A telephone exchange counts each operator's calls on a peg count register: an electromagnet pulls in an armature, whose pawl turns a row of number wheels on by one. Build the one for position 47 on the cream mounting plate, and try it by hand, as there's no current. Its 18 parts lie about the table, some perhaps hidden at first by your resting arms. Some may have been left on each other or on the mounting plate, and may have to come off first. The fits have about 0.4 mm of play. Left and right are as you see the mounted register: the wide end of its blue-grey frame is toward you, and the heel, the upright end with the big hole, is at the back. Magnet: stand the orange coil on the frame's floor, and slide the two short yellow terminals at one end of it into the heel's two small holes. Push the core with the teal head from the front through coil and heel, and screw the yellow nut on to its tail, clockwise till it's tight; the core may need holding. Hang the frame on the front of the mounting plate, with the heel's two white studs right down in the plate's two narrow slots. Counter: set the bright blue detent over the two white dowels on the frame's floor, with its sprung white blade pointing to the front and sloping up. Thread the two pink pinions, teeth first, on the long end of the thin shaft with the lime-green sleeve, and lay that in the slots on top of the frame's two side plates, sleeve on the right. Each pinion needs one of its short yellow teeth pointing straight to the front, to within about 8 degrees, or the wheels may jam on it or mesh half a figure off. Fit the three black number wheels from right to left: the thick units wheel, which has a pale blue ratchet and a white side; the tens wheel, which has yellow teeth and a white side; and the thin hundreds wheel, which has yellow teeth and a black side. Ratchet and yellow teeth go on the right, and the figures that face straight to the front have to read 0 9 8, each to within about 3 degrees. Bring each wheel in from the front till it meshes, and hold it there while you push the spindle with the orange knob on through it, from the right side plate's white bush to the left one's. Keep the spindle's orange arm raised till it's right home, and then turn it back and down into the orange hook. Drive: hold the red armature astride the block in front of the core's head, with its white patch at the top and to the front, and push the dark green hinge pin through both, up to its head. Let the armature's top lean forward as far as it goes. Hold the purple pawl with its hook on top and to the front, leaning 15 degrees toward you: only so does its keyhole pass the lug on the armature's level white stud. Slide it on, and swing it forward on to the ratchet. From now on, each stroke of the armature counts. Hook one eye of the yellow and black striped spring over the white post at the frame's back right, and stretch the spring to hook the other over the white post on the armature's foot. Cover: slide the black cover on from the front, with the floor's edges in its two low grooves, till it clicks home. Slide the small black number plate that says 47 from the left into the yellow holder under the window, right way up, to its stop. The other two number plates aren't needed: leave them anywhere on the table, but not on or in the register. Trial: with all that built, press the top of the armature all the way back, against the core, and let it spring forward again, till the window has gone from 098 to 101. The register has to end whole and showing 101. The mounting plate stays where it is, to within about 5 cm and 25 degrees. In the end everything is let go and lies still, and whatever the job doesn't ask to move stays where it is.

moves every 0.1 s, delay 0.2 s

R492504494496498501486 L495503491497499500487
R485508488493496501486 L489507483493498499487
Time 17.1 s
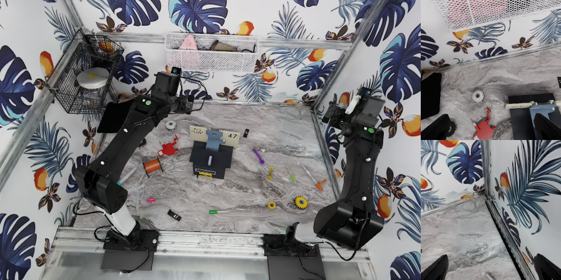C555 R626650383533557575590504457093 L473652403512560579597509478093

R478511482489494502493 L485510475490497499493
R473510478488492502500 L482508468489497498500
R468506472487491501500 L476503462489495498500
R464501469488490501500 L471502457489495497500
R469496474491491500500 L476502463490495498500
